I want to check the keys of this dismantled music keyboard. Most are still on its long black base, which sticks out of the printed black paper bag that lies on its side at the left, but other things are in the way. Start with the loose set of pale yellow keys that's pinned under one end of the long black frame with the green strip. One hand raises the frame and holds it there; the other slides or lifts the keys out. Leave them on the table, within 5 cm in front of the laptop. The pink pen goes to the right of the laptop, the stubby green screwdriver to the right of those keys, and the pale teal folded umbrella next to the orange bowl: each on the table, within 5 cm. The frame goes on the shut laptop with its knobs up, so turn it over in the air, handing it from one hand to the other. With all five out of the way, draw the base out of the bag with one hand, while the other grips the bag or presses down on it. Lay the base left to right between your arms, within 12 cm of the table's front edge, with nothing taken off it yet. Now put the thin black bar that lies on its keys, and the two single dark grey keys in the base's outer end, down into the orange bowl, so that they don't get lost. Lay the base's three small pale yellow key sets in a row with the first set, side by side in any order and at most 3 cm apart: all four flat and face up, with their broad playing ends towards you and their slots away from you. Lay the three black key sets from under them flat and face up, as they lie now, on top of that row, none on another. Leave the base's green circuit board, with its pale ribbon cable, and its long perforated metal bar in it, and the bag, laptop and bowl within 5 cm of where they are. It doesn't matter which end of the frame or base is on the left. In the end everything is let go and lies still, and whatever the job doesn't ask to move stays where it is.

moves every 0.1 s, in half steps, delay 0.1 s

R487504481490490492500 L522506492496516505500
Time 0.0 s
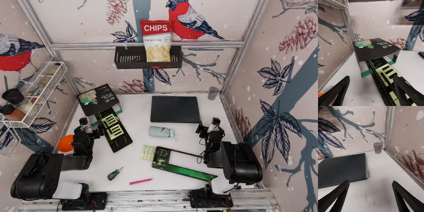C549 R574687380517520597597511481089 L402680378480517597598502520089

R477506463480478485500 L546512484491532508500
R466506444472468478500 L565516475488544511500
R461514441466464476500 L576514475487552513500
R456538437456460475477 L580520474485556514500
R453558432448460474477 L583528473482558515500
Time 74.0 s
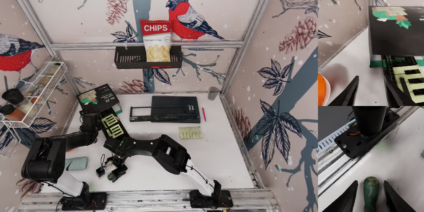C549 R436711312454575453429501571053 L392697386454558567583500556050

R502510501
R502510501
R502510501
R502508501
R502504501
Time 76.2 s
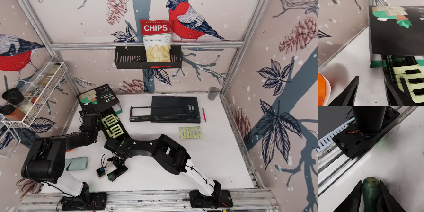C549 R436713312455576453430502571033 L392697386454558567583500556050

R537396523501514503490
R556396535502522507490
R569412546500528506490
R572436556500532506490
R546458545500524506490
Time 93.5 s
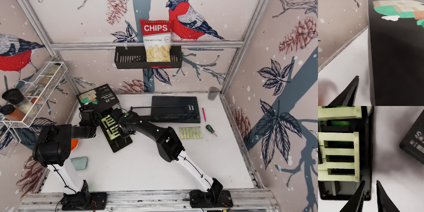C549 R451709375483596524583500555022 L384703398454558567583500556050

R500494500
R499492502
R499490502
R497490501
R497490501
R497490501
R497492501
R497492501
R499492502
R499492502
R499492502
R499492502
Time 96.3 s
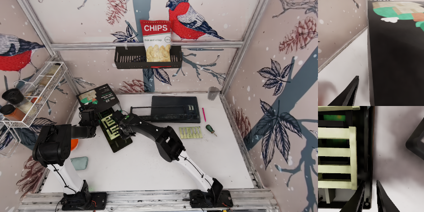C549 R451713376483595525583501555022 L384703398455558567583500556050

R503508499
R501504498
hold
hold
R500502500501500498478 L500502500500500500460
R500502500501500498478 L500500500500500500460
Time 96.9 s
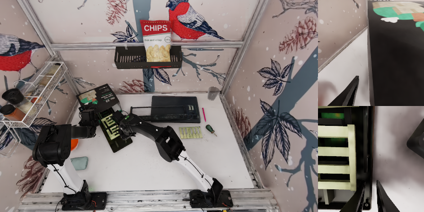C549 R451713375483595525583501555007 L384703398455558567583500556032

R500502500501500498493 L500500500500500500469
R500502500501500498494 L500502500500500500489
R500502500501500498494 L506502502
R500502500501500498494 L508502503
L506502502
hold
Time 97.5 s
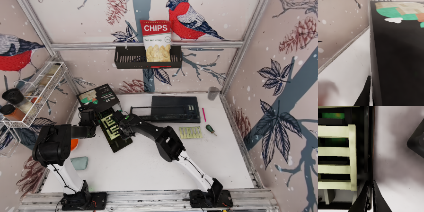C549 R451713375483595525583501555007 L383703398453558567582501557002

hold
R499504502
R499506502
R499506502
R499506502
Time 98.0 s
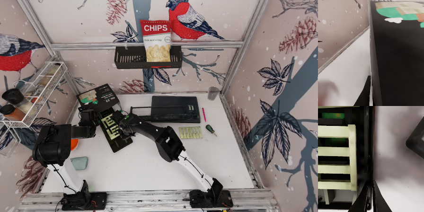C549 R451713375483595525583500555007 L383703398453558567582500557002

R499506502
R499506502
R499506502
R499504502
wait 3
R500474500503500503494
R500444500507500504494
R508432490514500509494
R516420478519500513494
R529420457520500515494
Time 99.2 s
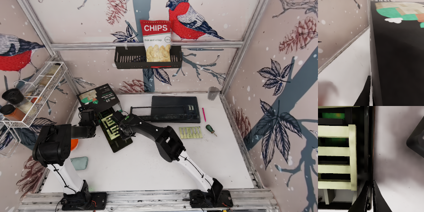C549 R453713373484595526584499555007 L383703398454558567583500556002

R528420446520500517494
R523426444520500522494 L499500497
R518430447521500524494 L497500495
R515432450521500526494 L497500495
R514434452523502527494 L497500497
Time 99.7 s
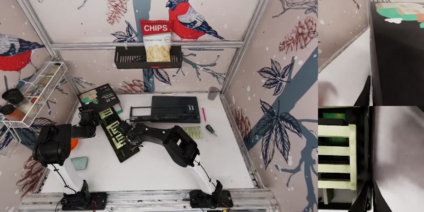C549 R465712357485595529583496556007 L384703398454558568583500556002

R513436454523502527494 L499500496
R514440452522502528494
R519440456522502528494
R522442459522502528494 L497502497
R530442468522498528494 L497502497
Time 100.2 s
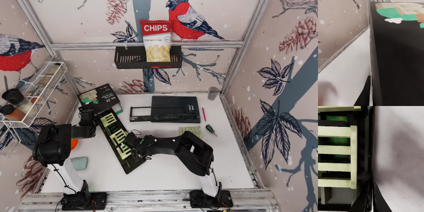C549 R477712341482593532581496558007 L384703398454558568583500556002

R535444476523494531494
R543446491523490531494
R545446504525484532494
R545446517525476534494
R543446523524472535494
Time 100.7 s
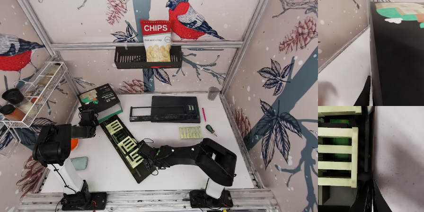C549 R492712334477591534577496564007 L384703398454558568583500556002

R539446523523462539494
R530446518523452544494
R516444514524444548494 L501502498498500499539
R506442513526438549494 L501500498498500499539
R497446509527432551494 L500498500500500500525
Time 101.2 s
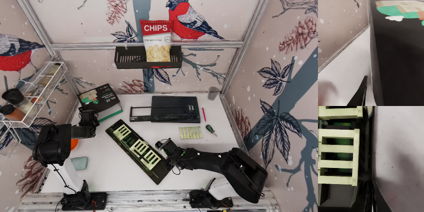C549 R511713335464588529565502576007 L384704397454560566583501556039

R496452507528428554494 L500490506
R489456501527430551494 L512468489
R488460492527434547494 L525448470
R489464484524436542494 L533430452
R479466480519446538494 L527438463506498500500
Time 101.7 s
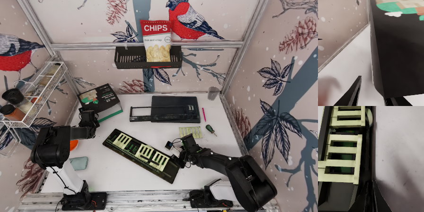C549 R520713338445580523543504590007 L387700393455560567584501555040

R485468476515446539494 L528452459498506499492
R499470472512444540494 L534468448490514499492
R502472469508446539494 L538476443486518497495
R514474465506444538494 L548474451484530497500
R523474457506438538494 L553482456478538495500
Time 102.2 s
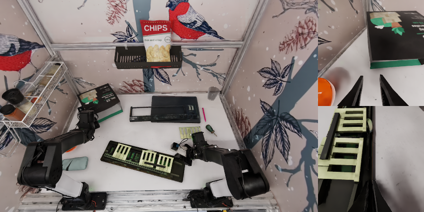C549 R526713340431572511517501598007 L394688385463561570588501547032

R511478453504450537494 L558492452474546496500
R496480450503464537494 L563494449472552495500
R482486447500476532494 L567490451472554495500
R480492453499482529494 L568486453472556495500
R482492458496488524494 L551488468480542496500
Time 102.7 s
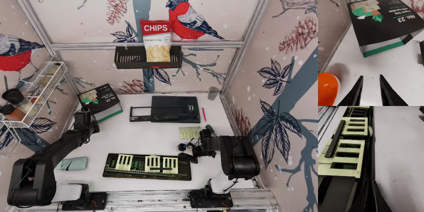C549 R529713339423564503503499600007 L403687377482573566597503523032

R484492461496490520494 L549482474484538497500
R485492461495492515494 L544480475487536496500
R487492462494492513494 L544476477489536496500
R487492462494494513494 L534474486495528496500
R487492462494494513494 L530476487497524497500
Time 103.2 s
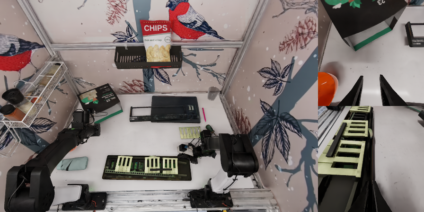C549 R528713339421561502501498600007 L409686372496580560600502503032

R487492464494494513494 L527478488497522497500
R491494472492496510494 L527474490497520497500
R494494481492498506494 L527472494499520497500
R495494490494500504494 L527472494499520497500
R497494497494502504494 L525476494499518496500
